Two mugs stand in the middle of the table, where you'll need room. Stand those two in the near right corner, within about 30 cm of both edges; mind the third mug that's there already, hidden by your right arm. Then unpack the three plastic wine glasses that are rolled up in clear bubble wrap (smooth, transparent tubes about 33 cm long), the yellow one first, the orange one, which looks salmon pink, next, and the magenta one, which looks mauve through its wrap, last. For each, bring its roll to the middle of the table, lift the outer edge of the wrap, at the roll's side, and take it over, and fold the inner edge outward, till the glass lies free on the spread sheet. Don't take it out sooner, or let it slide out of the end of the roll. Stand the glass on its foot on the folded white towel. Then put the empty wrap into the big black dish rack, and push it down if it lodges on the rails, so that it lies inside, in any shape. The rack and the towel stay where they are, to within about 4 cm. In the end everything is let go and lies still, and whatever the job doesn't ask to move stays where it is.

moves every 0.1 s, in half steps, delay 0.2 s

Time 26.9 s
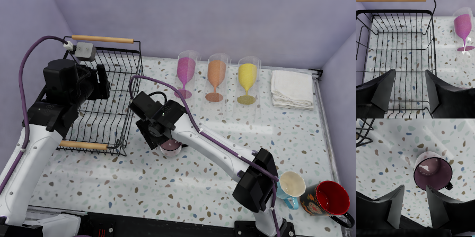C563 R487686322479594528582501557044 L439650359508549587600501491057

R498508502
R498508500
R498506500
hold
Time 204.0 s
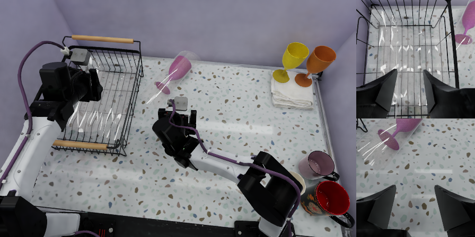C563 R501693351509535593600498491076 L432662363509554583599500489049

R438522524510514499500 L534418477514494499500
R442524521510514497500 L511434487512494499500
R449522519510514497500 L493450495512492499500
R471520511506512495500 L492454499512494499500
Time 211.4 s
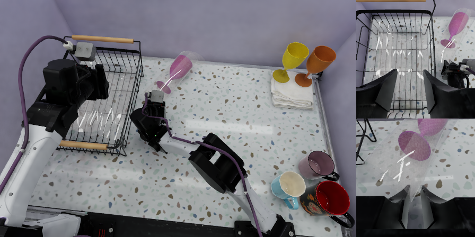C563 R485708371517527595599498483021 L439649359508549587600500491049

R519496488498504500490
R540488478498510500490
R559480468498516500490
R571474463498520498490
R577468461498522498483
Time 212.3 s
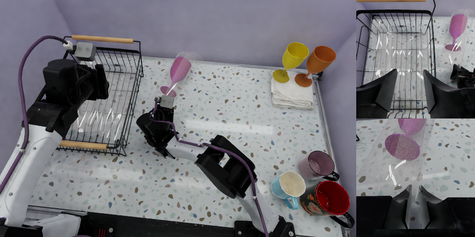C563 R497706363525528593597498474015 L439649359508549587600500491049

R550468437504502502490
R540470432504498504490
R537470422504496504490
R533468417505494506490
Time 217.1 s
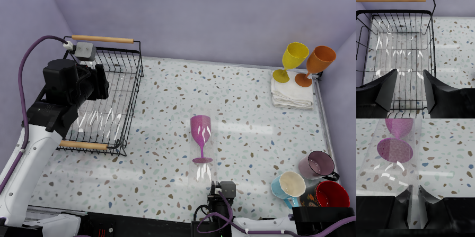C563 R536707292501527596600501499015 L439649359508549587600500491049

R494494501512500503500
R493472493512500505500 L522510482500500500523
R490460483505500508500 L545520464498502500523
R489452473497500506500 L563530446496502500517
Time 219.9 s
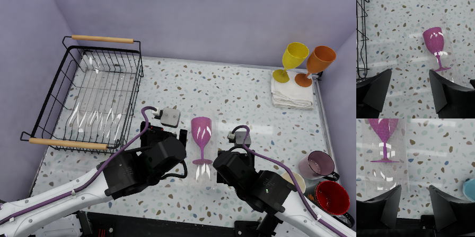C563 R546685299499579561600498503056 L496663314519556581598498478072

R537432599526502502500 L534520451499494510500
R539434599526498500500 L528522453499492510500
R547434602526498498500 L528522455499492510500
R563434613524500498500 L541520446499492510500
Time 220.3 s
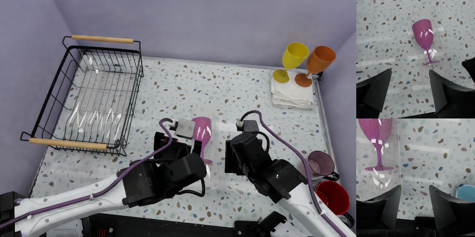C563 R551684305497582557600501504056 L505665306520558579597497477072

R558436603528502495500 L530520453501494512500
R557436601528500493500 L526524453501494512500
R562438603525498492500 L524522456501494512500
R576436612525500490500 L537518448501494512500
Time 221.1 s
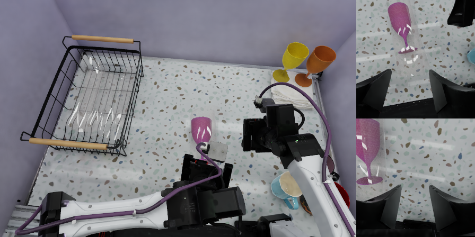C563 R564681320490585551599508507056 L524669291522561576597496476072

R608450607516502480500 L525558462503498514500
R608452601512500481500 L509578469503498514500
R607454595510500481500 L498588480503498514500
R587458574514502479500 L493600487505492512500
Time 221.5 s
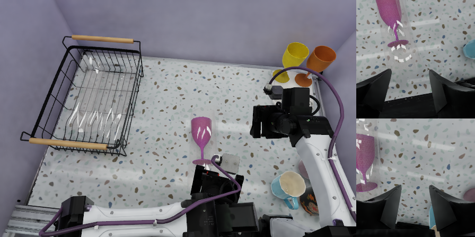C563 R574679331487586549599510509056 L531675285521563575597497475072

R565462552516502478500 L493604489505488510500
R547468534516504478500 L491600491505486510500
R543466532516506478500 L486578495505488510500
R545464536518508478500 L482562500507484507500
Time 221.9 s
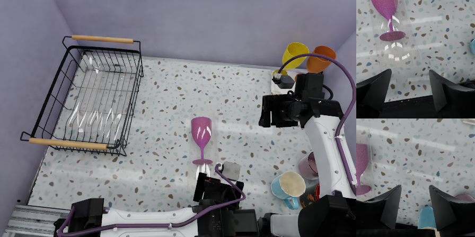C563 R579678336485587547599511511056 L532688283518564574598498478072

R548464538520510478500 L478552500509482507500
R545466536518510478500 L476550500509480509500
R543476528514510481500 L474546500509482511500
R534484521510510483500 L472532501509484513500
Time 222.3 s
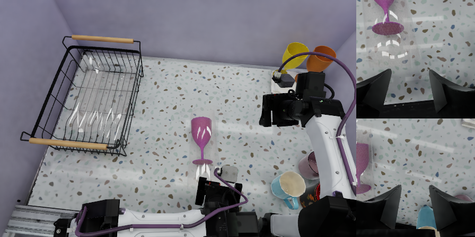C563 R580676337487586550599508512056 L533695283514565575599496485072

R525492512507508487500 L474520502509486511500
R516496505503506492500 L474516502511488511500
R508498501 L472520503511488513500
L470522503511490515500
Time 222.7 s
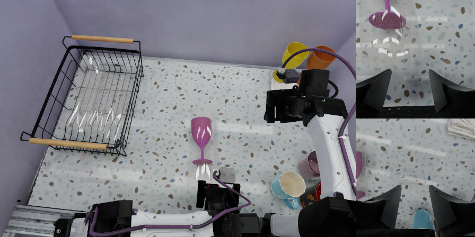C563 R584674340494584554600501509056 L534700283509566575600495492072

L470516501511492515500
R496500496 L470508501511496515500
R496500496 L472500501511498515500
R496500496 L474498502511500515500
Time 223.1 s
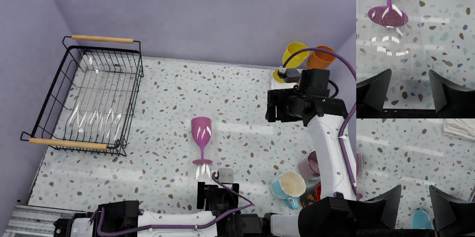C563 R585674341496584554600500509056 L533703283506566575600495496072

R496500496 L474500502511500515500
R498500496 L472502503511500515500
R498500496 L474502502509500513500
R498502496 L478504502505500512500
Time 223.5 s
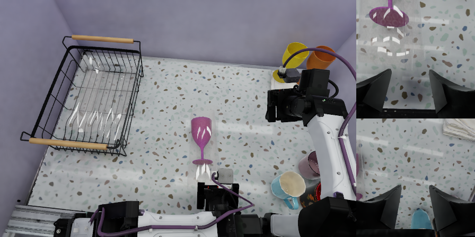C563 R585674341496584554600500509056 L533702283505564577600496497072

R498502496 L484504503503500508500
R498504498 L488506503
R498504498 L494506501
R498504498 L496506500
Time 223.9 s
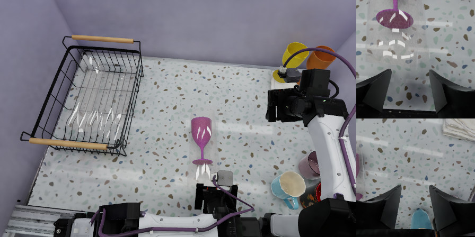C563 R585673340496584555600500509056 L531701283503562578600500496072

R498504498 L496506500
R498504498 L496506500
R498504498 L498504500
R498504498
R498504498
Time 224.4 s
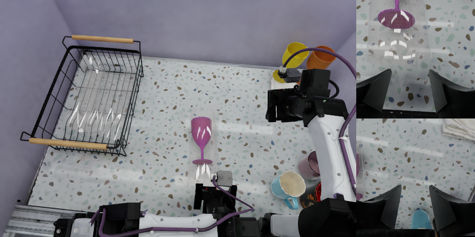C563 R585673340496584555600500509056 L530702283502562578600501496072

R498504498
R500504498
R500504498
R500504498
R500504498
R500504498
R498504498
R498504498
R500504498 L498502504
R500504498 L499504510
R500504498 L495506514500504500500
L498504518
L499500516
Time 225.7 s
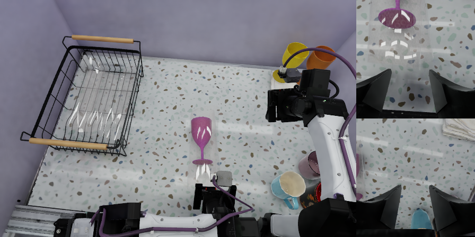C563 R585673340496584555600500509056 L529703283502562578600503496072

L509486511499502494500
L511480505499502492500
L510480503499500492500
L508480503499500492500
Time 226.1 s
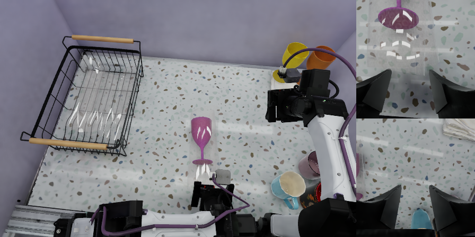C563 R585674340495584554600500509056 L528706285501562578600505494072

L508480503499500492500
L508480503499500492500
L506482503499500492500
L504484502499500494500
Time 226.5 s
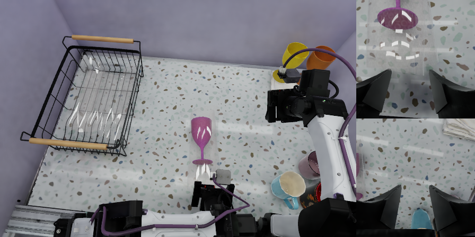C563 R585674340495584554600500509056 L529705285502562579600505494072

L502492500
hold
L498508498
L498508498
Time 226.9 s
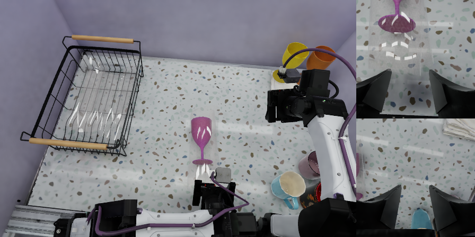C563 R585674340495584554600500509056 L529702285504562578600501494072

L498508498
L498508498
L498506498
L498506500
L498506500
L498506500
L498506498
L498506498
L498506500
L498506500
L498506500
L498506500
L498506500
L506508503500500502460
L513510507500500502460
L512508505500500500460
L514498505500500498466
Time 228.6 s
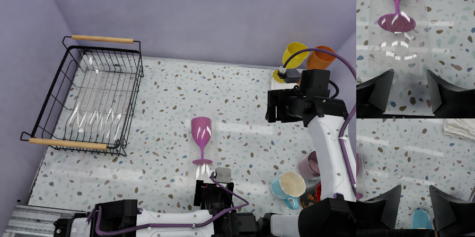C563 R585674340495584554600500509056 L529705285502562578600504494032

L516468505500500478470
L518448502499498462486
L512434501499498448500
L514412501498498436500
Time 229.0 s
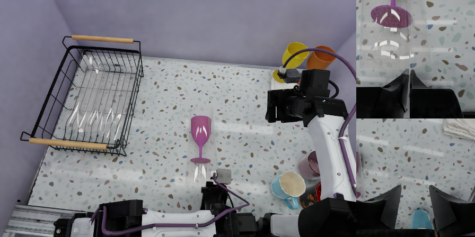C563 R585674340495584554600500509056 L528707285503562578600503494003

L518406502499498428500
L518412504499498426498
L514424505499498428498
L511430505499498428498
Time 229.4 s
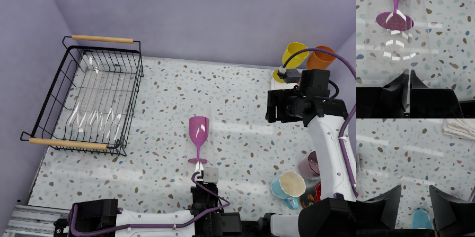C563 R585674340495584554600500509056 L525699285517560578598481494003

L509432505499498426498
L508430503499498424498
L504432504499500424498
L502434504499500422498
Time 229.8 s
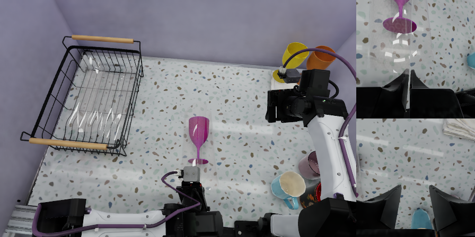C563 R585674340495584554600500509056 L520697285531555578591458494003

L498440504499500422498
L496440504499500422498
L498440504499500424498
L502438504499500428498
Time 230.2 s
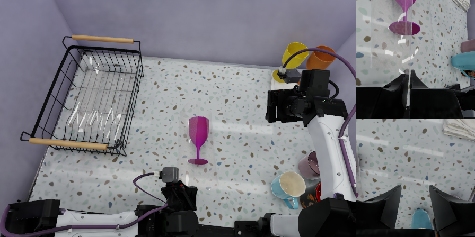C563 R585674340495584554600500509056 L514696285543546577577437495003

L506436503498500434498
L516434503499500444498
L516436503499500450498
L512438503500500452498
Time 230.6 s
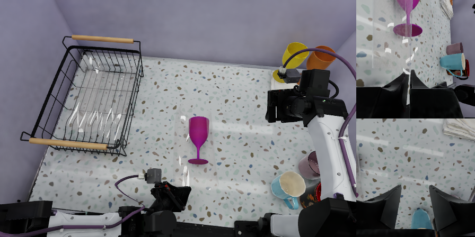C563 R585674340495584554600500509056 L510696285551537577563423495003

L504446504500500454498
L500448504498500456498
L502446504498500454498
L508444503498500460498
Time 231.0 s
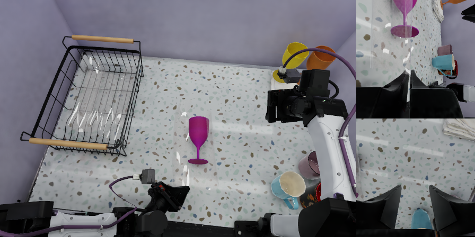C563 R585674340495584554600500509056 L508695285555531577554416495003

L512446501499500464498
L516448501499500470498
L514452501500500474498
L512460501500500478498
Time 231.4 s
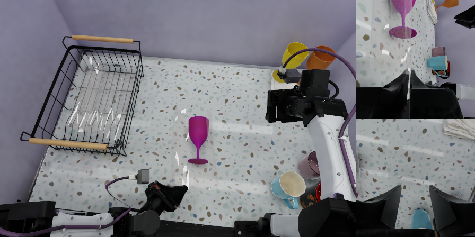C563 R585674340495584554600500509056 L508694285557527577547412495003

L512462501500500480498
L510466501499500484498
L506476501499500488498
L504484500499500494498
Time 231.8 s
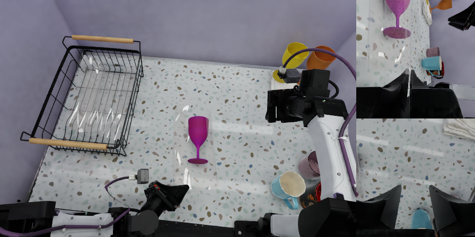C563 R585674340495584554600500509056 L509690286559523578541409496003

L504492500
hold
hold
hold
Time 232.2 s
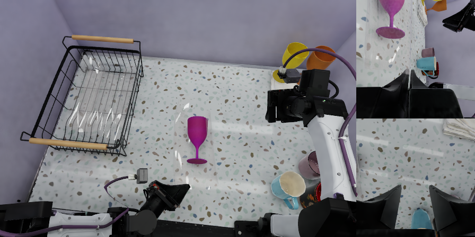C563 R585674340495584554600500509056 L509689286559521578539408496003

hold
hold
L502500500500500500528
L502500500500500500528
L502500500500500500524
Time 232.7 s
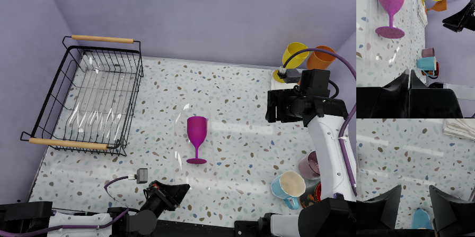C563 R585674340495584554600500509056 L509689286559521578539408496006

hold
hold
hold
hold
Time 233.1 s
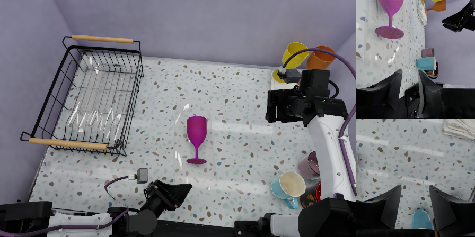C563 R585674340495584554600500509056 L509688286559521578538408496030

L508502497495502516500
L513500493493502531500
L519498490488502543500
L515506487485502552500
L507530485484502564500
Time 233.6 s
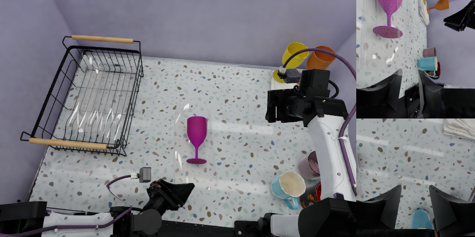C563 R585674340495584554600500509056 L513684286558526577543410497030

L498546480482504570500
L496552478482504572500
L492554477483504574500
L490550477482504572500
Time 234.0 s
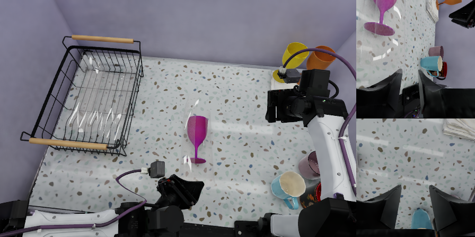C563 R585674340495584554600500509056 L518681285551543575562422503030

L488544477482502572500
L483542493482502570470
L481540508482502570470
L472540541482502568481
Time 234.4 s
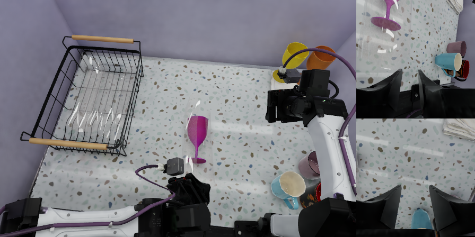C563 R585674340495584554600500509056 L523682283537560570581442507020

L466538567484502568500
L461536562487502555500
L463534562487506555500
L467532559485510554500
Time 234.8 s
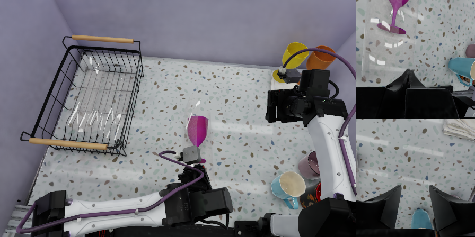C563 R585674340495584554600500509056 L523683293520572566592463513000

L477526554486510547500
L470530567488508545500
L462532568488508545500
L465532574488508543500
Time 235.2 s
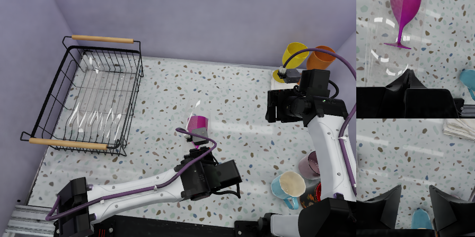C563 R585674340495584554600500509056 L523685303508578562597480513000

L454544572489506535500
L440556564491506531500
L436562548492508525500
L428564531494508519500
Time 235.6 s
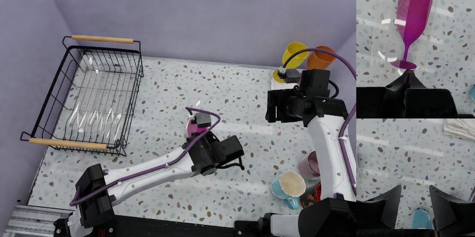C563 R585674340495584554600500509056 L519688315497580559599493514000

L421560517495508512500
L415548510499506506500
L443514509504506498500
L449502511505504491500
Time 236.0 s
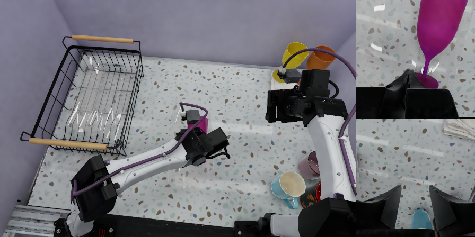C563 R585674340495584554600500509056 L506700319488583555599506512000

L445508511505504491500
L422526505502504496500
L412534506
L416536508
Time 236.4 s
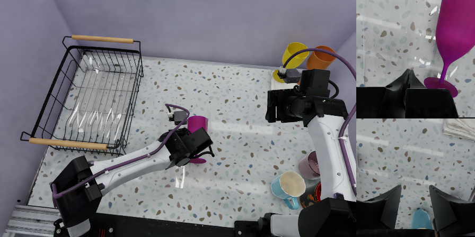C563 R585674340495584554600500509056 L496702320491582556599503512000

L436532506504506498500
L438536506504506498500
L438540508504506496500
L446536505504506496500
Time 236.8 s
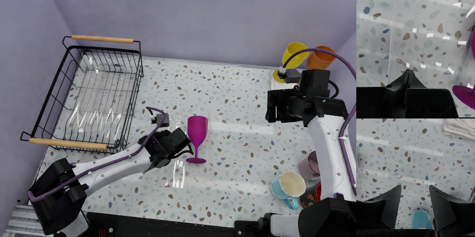C563 R585674340495584554600500509056 L484707320490583556599503513000

L506494501504520498500
L574452499506536495500
L610436498506544495500
L614438494502544498500
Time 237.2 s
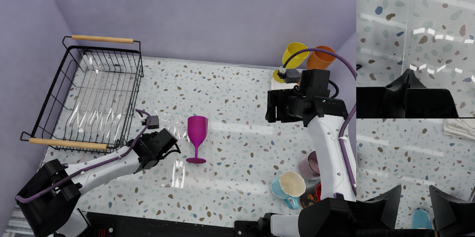C563 R585674340495584554600500509056 L483708321496582557600501505000

L591464488496540504500
L547498482493530513500
L548510480491530513500
L558510481493532513500
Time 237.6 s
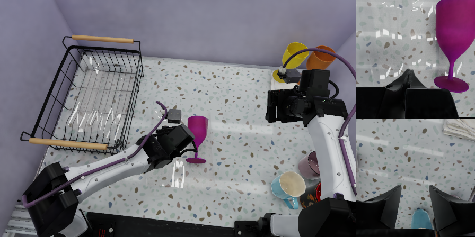C563 R585674340495584554600500509056 L498699322509580560599497489000

L583502484495536509500
L567504486497530506500
L565508484497524506500
L565512486497520508500
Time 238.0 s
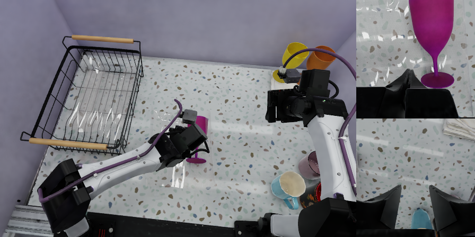C563 R585674340495584554600500509056 L510698321516581557597498474000

L579512489497516506500
L585522486497514506500
L583530482497508508500
L565532486497504508500
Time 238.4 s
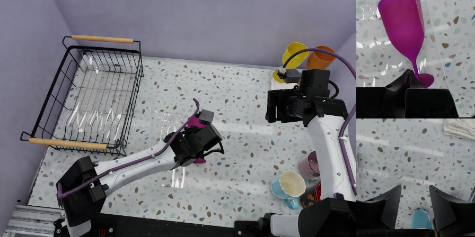C563 R585674340495584554600500509056 L521697321520580556595499468000

L559540487497502508500
L547542488497498506500
L544540494499498506500
L530534493501496506500
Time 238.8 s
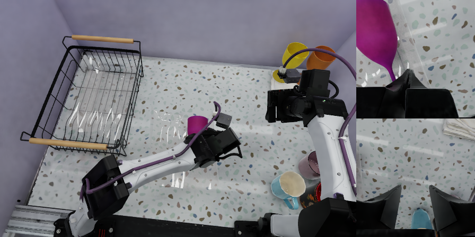C563 R585674340495584554600500509056 L533701320521582554594499465000

L522532494501496506500
L518530494501496506500
L520528498
L516528499
